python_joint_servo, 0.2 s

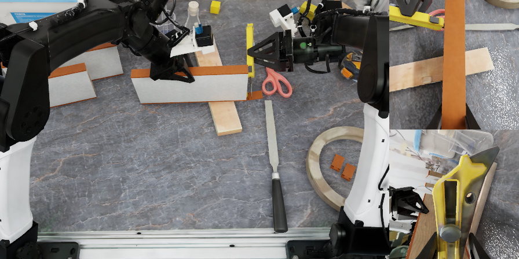R joints -4 130 90 -37 -73 -6, 455 -170 91, 12 95 -29, 29 -31 -90, 36. L joints -28 121 99 -45 35 55, 380 -12 111, -1 -63 -78, -100 3 -1, 22. Camera -119 -8 727, 50 -2 -87, -1 -100 2
right.servo_j([-0.067, 2.266, 1.574, -0.651, -1.276, -0.108])
right.gripper.move(0.036)
left.servo_j([-0.496, 2.117, 1.725, -0.792, 0.610, 0.956])
left.gripper.move(0.022)

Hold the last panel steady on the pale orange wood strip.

right.servo_j([-0.068, 2.299, 1.573, -0.624, -1.271, -0.104])
right.gripper.move(0.000)
left.servo_j([-0.495, 2.150, 1.709, -0.838, 0.574, 0.955])
left.gripper.move(0.000)
